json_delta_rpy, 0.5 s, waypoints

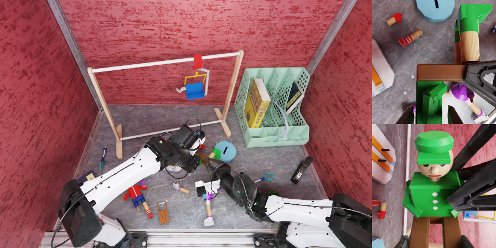R 252 -30 189, 80 58 -15, 12 10 99, 47. L 249 32 208, 31 -42 -85, -63 -76 14, 35. Camera -119 73 890, 63 -1 -77, 0 -100 2

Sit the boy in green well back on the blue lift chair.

{"right": {"position": {"x": 61.5, "y": 17.1, "z": 25.9}, "rotation": {"roll": 19.4, "pitch": 16.6, "yaw": -7.9}, "grip": 0.03}, "left": {"position": {"x": 46.0, "y": 128.6, "z": 76.0}, "rotation": {"roll": -3.6, "pitch": 1.7, "yaw": 18.8}}}
